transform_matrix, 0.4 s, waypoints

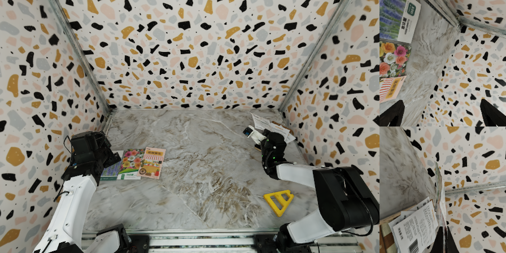R 444 -324 162, 93 -28 -23, 13 -34 93, 3. L 340 390 202, 80 13 -58, 49 41 77, 94. Camera -55 61 795, 64 -2 -77, -1 -100 1
right matrix: 0.343 0.131 0.930 0.444 0.898 -0.336 -0.284 -0.324 0.275 0.933 -0.233 0.162; gripper: 0.003
left matrix: -0.346 0.491 0.800 0.340 0.900 0.414 0.135 0.390 -0.265 0.767 -0.585 0.202; gripper: 0.094

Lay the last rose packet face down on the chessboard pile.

right matrix: 0.527 0.095 0.844 0.450 0.840 -0.211 -0.500 -0.366 0.130 0.973 -0.191 0.156; gripper: 0.000
left matrix: -0.489 0.314 0.814 0.296 0.834 0.443 0.330 0.444 -0.257 0.840 -0.478 0.184; gripper: 0.095
